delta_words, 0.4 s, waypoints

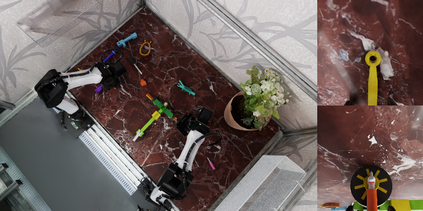R 108 1089 153, -39 85 34, -68 -2 -73, 32. L -263 1148 376, -7 99 14, 94 1 34, 33. Camera 1166, 0 98 21, 100 0 0

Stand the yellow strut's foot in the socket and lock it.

R open 1 L right 3 down 1 away 2 cw 1 tipright 1 close 1
